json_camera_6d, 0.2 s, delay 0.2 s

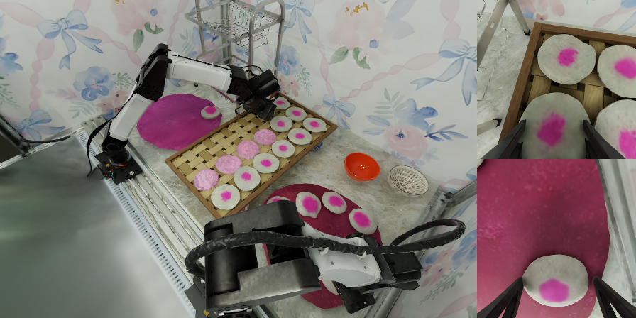R 261 302 579, 19 49 85, 32 79 -53, 92. L 103 -188 899, 38 9 92, 79 49 -37, 66. Camera 672, 0 -62 -79
{"right": {"position": [0.261, 0.302, 0.579], "rotation": [0.928, -0.373, 0.014, 0.324, 0.786, -0.527], "gripper": 0.092}, "left": {"position": [0.103, -0.188, 0.899], "rotation": [0.487, -0.866, -0.114, 0.787, 0.492, -0.373], "gripper": 0.066}}

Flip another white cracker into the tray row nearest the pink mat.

{"right": {"position": [0.258, 0.302, 0.582], "rotation": [0.928, -0.371, 0.033, 0.332, 0.781, -0.529], "gripper": 0.092}, "left": {"position": [0.103, -0.186, 0.901], "rotation": [0.489, -0.866, -0.106, 0.786, 0.490, -0.376], "gripper": 0.054}}
